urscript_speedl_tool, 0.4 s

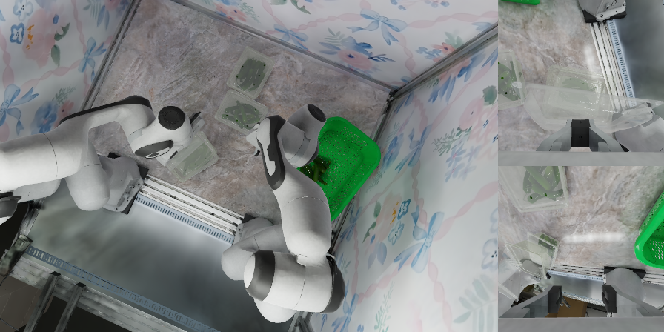R 43 1197 96, -52 76 -40, 80 26 -54, 45. L -237 1191 142, -8 99 -14, -63 -16 -76, 0. Camera 1425, -1 100 6, 100 1 0

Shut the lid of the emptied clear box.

speedl(in_tool([0.119, 0.178, -0.137, -0.30, 0.17, -0.88]), a=5) # right
rq_move(107) # right
speedl(in_tool([0.040, 0.004, 0.085, 0.00, 0.00, 0.00]), a=5) # left
rq_move(255) # left
